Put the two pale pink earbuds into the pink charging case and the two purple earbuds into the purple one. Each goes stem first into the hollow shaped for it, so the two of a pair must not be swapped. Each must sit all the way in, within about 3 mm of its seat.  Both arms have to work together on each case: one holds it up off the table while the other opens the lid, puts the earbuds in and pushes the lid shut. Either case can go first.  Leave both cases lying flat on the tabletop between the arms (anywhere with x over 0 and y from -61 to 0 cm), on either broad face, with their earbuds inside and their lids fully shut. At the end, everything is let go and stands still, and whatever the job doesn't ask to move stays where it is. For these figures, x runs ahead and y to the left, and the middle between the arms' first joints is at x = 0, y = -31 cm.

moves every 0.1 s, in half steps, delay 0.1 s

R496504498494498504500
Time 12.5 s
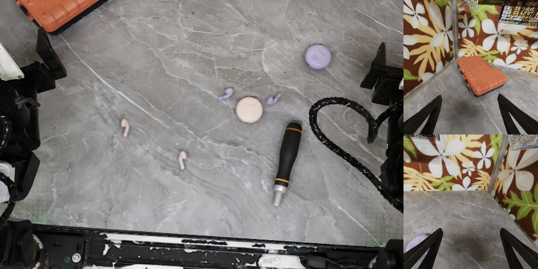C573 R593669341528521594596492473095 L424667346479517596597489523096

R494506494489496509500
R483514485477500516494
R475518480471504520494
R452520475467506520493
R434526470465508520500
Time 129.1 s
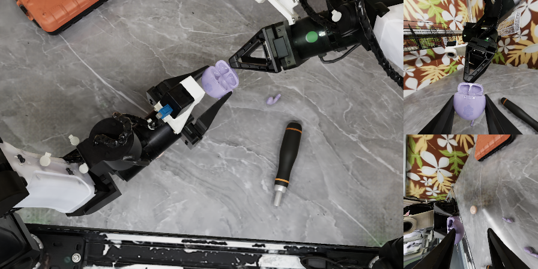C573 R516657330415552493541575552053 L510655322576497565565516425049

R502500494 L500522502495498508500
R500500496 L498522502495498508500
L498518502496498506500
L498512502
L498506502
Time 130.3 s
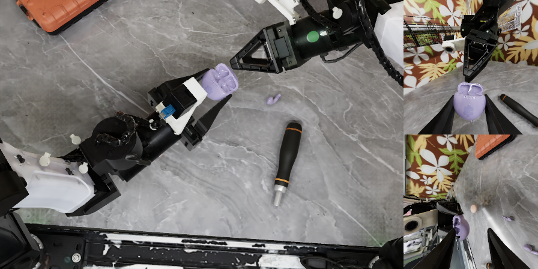C573 R517656329415553492541574553053 L510658322577502564563516424049

R515506509541476491495 L508498445492554495490
R511520509541474491500 L509494423491558493490
R507532508539472489500 L508492413491558493490
R503542508537472489500 L504494406492556495490
R501546508539472489500 L499492402492554495490
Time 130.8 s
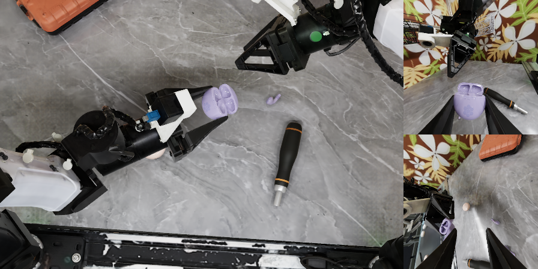C573 R519658332419558493535557574048 L510659313591503540540511409049

R499550508539470489500 L497492398492554495490
R492554507539468489500 L495496394490552497490
R492542503528476492500 L497498422492538499490
R492546501526476492500 L497498420492538499490
R492548501527474490500 L496500410492542499490
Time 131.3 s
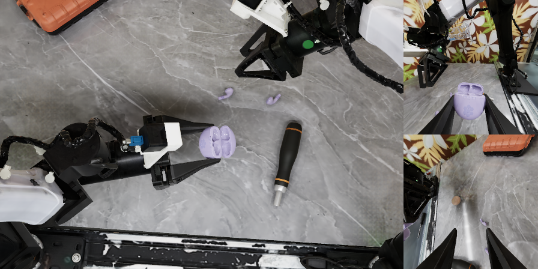C573 R518666334424565493524538589048 L509658297599501515515507401049

R492542501522478493500 L497504424492536501490
R492550499521476491500 L494500418492538501490
R494552498525472490500 L494496412492542501490
R494542498520478493500 L493500426492534501490
R494546498521474491500 L491502422492538503490
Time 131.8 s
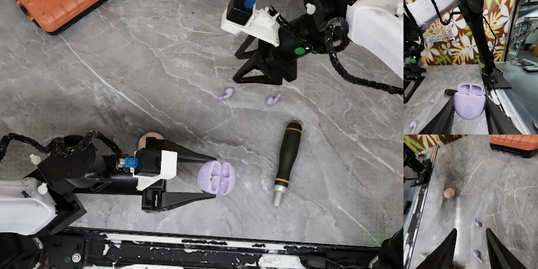C573 R517674335429570492513524596048 L508658283600501493493504400049

R496546498521474491500 L491506424492540503490
R496540498518476493500 L491502434494536502490
R496538498518476493500 L490502437494536502490
R496534498518476493500 L490500443494536502490
R494532500518476493500 L490500443492536503490
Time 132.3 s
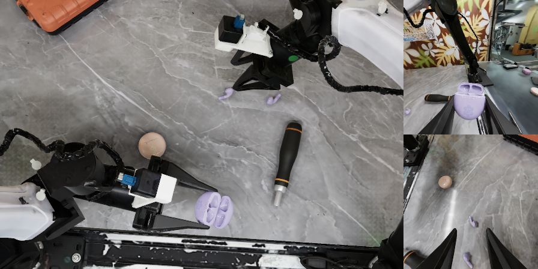C573 R517681335434574490499513599048 L507658273597501474474501403049

R494524498514482495500 L493500456494530502490
R496522498514482493500 L494502464494528502490
R496522498512482493500 L496500470494528502490
R496524496510482493500 L498498474496528502490
R496526494510482493500 L498490476498526498490
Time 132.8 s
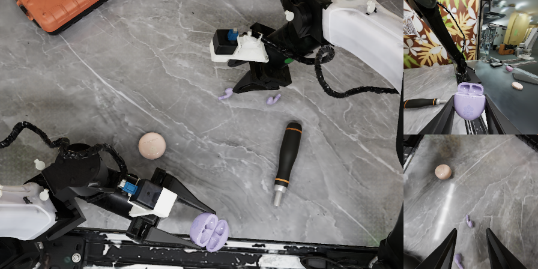C573 R517685336438578490488504599048 L506659266591502459459497409049

R497520492506488496500 L499490482498520498490
R495518492504488496500 L503496492498518500490
R495520492504488496500 L508492501498516500490
R493520492502490496500 L508490505500512500490
R495516490500494496500 L504494504500508500490
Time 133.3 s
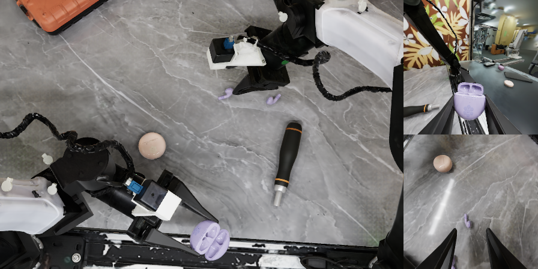C573 R516688336441580489480499598048 L506659263587502450450496413049

R495508492 L500500500498506502490
R497504492
R495504492
R495504492
R496504494 L502498502
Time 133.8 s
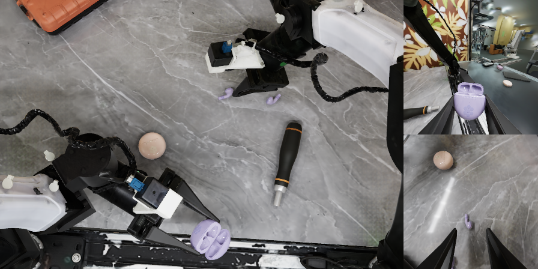C573 R516689335442581488478499598048 L506658263585502448448496415049

R498504494
R502504496
R502504498
R502504498
R502504498
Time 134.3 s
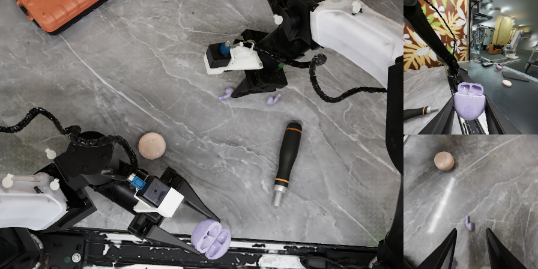C573 R516689335442581488478499597048 L506658263585502447447496415049

R502502498
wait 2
R502512496498498500491
R500522494498496500491
R499532492498494500487
R499534490500494502492
R499524490500494502500
R498518494502494502500
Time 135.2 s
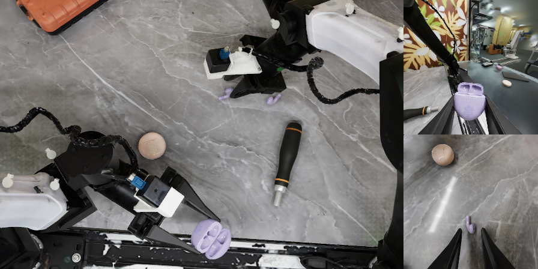C573 R516694334443581485477501597032 L506658263585502447447495415049

R496516500
R496518498
R498520496
R500518494
R498516496
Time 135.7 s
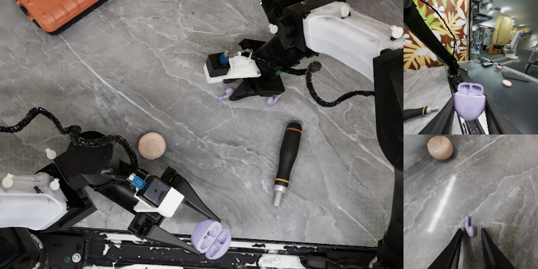C573 R516697334443581486476500597032 L506658263585502447447495415049

R498512496
R500512494
R500512494
R501512492
R501512492
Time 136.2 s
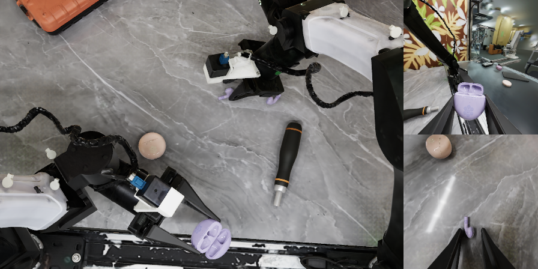C573 R516698335443581486475499597032 L506658263585502447447495415049

R501512492
R501512492
R501512492
R503510492
R503510492
R506510494
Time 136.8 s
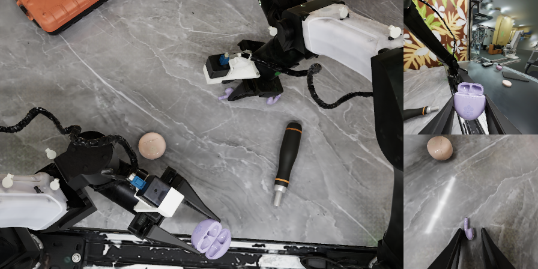C573 R515698335441580486475498597032 L506658263585502447447495415049

R506510496
R506510496
R506510496
R506510496
R506510496
R506510496
R506510496
R504506498498500496493
R500502498498500496493
R500502500500500496480
R500502504500500496484
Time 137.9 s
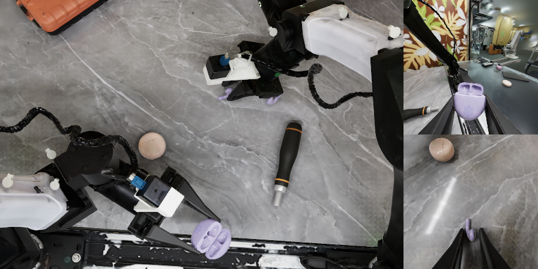C573 R515698334441579485474499597021 L506658263585502447447495415049

R502502504500502496492
R502502506502502496495
R502502506502502496495
R502502506502502496495
R502492504500502496504
R502482504
R502462506
R502444506
R502436502489512493500
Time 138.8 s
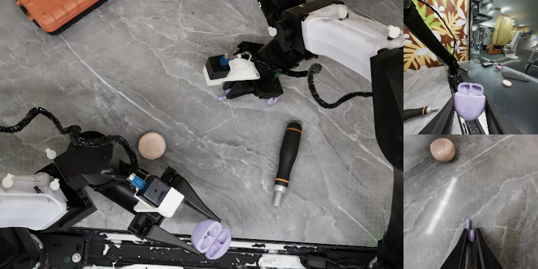C573 R515698333442580484474501597014 L506658263585502447447495415049

R498428502483524491500 L500500500500502498490
R496422496475534490500 L502498500
R495418490471540490500
R495410484473542492500 L500494498500504498490
R495400482477542492500 L500494496
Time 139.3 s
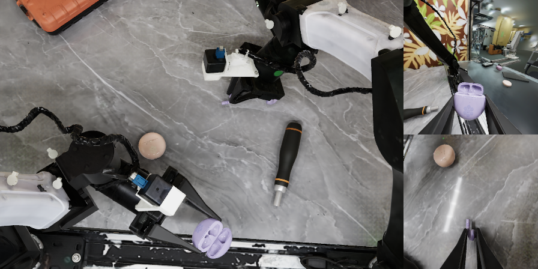C573 R517695329447582477488520597014 L507658264585502447447495415049

R492392476479542493500 L500496494
R494394468479540493500 L502496494
R497400458476540494500 L502498494498504498490
R500406448473540492500 L504496494
R502406442473542492500 L504498494
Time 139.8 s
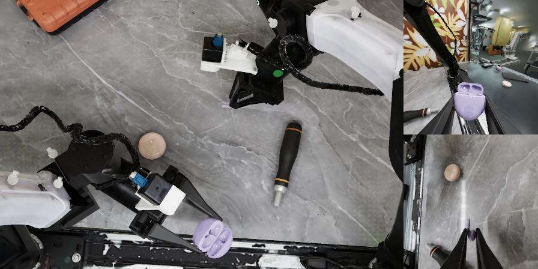C573 R517685323449582475511535593014 L507658264585501447447495416049

R502402438473542492500 L503494492
R499400434474542494500 L503494490500504500490
R499400432474542494500 L503496490
R501404428474540494500 L503496488498506500490
R501402424472540494500 L503496488498506502490
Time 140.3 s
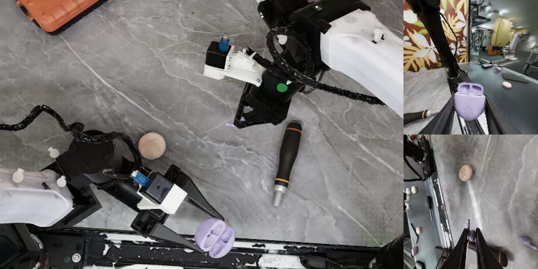C573 R518675310451582472534548581014 L508657264584500446446495416049

R501404422472542494500 L503496486498506502490
R500404418472542496500 L505496486498506502490
R498422440478532500500 L503498488
R498422440478532500500 L503498488
R498422436476534500500 L503498488
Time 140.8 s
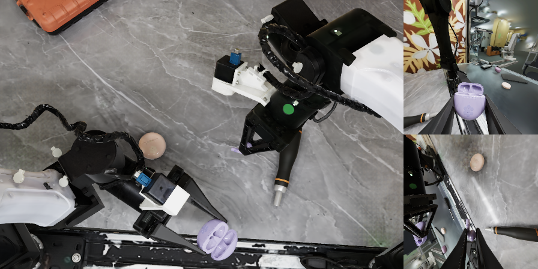C573 R520665296452582468554556564014 L509656263583499445445496417049

R496430446482528501500 L501500488
R496422440482528503500 L503498490
R498420436478532502500 L503498490498504502490
R499418424474536500500 L505498488
R500414416472538498500 L505496490
